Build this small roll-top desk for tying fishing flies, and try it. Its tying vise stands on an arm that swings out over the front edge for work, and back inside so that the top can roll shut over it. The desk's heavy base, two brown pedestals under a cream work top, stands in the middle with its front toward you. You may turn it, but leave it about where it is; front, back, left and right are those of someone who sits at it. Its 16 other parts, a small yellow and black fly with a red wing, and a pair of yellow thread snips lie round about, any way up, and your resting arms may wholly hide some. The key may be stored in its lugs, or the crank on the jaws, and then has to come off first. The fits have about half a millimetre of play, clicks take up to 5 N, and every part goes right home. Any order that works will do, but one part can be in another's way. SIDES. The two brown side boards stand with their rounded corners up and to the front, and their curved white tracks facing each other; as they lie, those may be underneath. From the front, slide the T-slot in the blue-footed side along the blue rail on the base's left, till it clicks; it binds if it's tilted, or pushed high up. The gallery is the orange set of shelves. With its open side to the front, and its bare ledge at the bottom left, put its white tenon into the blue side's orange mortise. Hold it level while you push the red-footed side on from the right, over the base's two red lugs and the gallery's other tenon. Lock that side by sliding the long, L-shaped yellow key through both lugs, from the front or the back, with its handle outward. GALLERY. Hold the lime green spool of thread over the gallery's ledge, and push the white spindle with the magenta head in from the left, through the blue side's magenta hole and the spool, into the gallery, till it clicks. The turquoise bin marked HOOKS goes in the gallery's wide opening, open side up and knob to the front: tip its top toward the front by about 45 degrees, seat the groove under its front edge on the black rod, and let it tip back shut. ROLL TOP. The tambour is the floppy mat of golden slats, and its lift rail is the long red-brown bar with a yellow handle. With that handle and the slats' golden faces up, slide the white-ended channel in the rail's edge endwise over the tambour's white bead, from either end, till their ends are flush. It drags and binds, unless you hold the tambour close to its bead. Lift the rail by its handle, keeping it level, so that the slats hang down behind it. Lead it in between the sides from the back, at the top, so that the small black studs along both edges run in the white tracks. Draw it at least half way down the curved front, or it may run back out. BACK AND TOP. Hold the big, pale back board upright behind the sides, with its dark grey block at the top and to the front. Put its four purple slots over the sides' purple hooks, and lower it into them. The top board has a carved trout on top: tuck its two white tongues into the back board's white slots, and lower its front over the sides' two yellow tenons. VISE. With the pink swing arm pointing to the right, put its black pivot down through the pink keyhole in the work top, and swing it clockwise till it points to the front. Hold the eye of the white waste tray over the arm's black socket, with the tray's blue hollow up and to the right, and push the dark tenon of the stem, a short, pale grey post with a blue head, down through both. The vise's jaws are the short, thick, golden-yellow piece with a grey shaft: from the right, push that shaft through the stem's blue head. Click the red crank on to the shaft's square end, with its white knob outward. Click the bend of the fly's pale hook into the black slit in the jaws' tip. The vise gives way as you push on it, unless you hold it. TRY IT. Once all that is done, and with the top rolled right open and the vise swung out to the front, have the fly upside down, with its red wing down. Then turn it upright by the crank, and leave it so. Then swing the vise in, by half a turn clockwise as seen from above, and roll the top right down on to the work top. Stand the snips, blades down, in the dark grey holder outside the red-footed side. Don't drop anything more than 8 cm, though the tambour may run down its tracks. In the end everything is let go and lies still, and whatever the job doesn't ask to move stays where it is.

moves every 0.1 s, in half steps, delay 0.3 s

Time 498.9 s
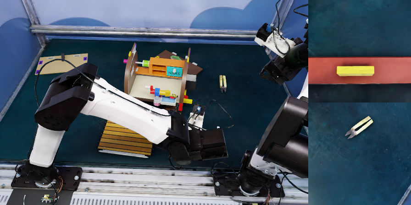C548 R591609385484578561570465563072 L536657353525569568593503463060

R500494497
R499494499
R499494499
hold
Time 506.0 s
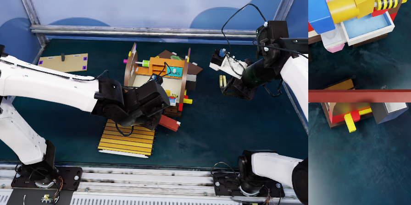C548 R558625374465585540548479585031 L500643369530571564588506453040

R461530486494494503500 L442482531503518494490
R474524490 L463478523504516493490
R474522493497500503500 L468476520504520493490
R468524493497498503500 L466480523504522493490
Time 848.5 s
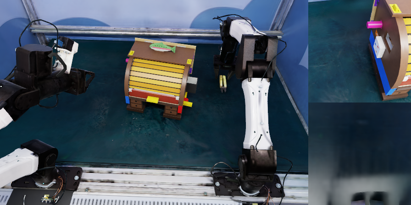C548 R581672442499600496599500486047 L452618386536542583593495463054

R497504494
R498504496
hold
hold
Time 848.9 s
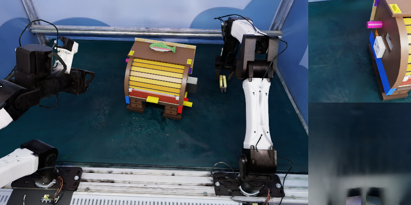C548 R581672440498600494599501486047 L452618386536542583593495463054

R500500500500500500460
R500500500500500500460
R500500500500500500473
R500500500500500500478
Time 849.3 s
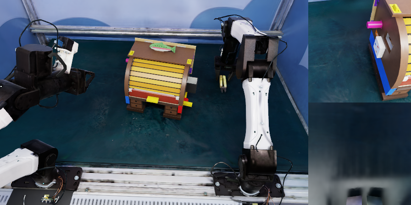C548 R581672440497600494599502486037 L452618386536542583593495463054

R500500500500500500478
R500500500500500500478
hold
hold
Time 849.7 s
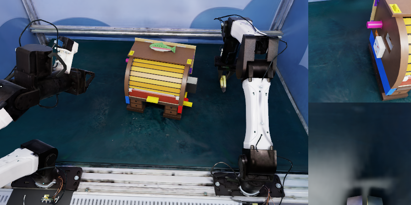C548 R581672440497600494599502486022 L452618386536542583593495463054

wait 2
R499480489
R498460479
R511438475
R524416476504500501490
R543390501519500506490
R556366524536500511490
R542366543549498515490
R521376554557496517490
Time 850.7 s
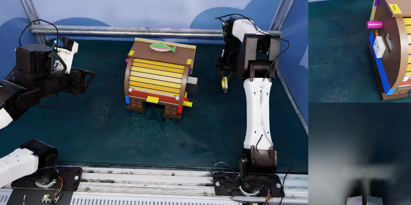C548 R582670436497599490599502486022 L452618386536542583593495463054

R490394559560492520490
R472412558562490521490
R462420560563488522490
R458418562566488522490
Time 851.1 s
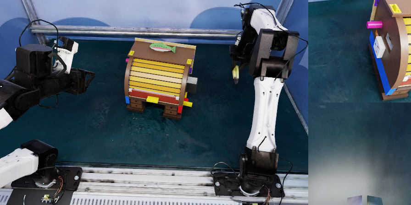C548 R591654440489599509598513486022 L452618386536542583593495463054

R458408559570488521490
R459400557576488520490
R457394550576486520490
R457388547577484519490
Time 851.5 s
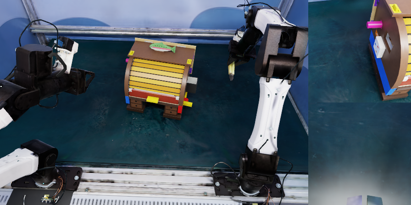C548 R585652442478594524597524492022 L452618386536542583593495463054

R457384539577484519490
R458382529577482519490
R460380518576482517490
R461374510579480517490
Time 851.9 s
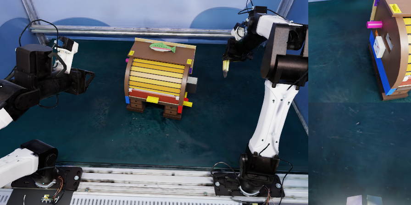C548 R579646444467583545594535505022 L452618386536542583593495463054

R463372499577480516490
R464370492579480514490
R464370481577478513490
R463372469577476513490
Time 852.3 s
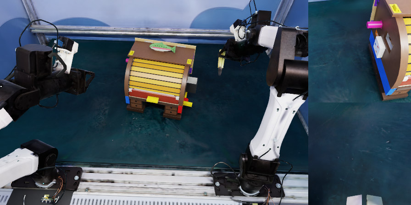C548 R573639442456567560589540521022 L452618386536542583593495463054

R462376458576476512490
R462380447577474510490
R470392465564480507490
R470398459561480504490
